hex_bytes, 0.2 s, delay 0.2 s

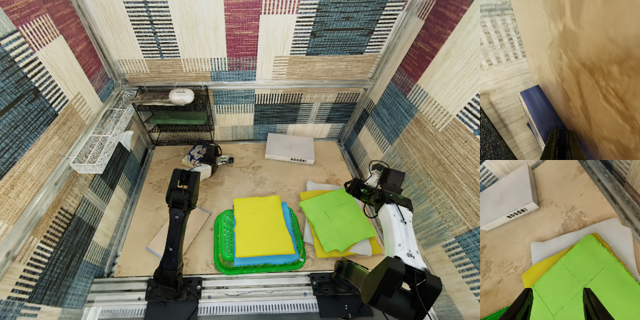R 448 705 428, -2 72 69, 87 35 -35, 50. L -162 875 751, -9 56 83, -10 82 -56, 10. Camera 890, -1 77 63, 100 1 0

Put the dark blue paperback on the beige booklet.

80080080080080080071E78E75D89A81770D73CE5E
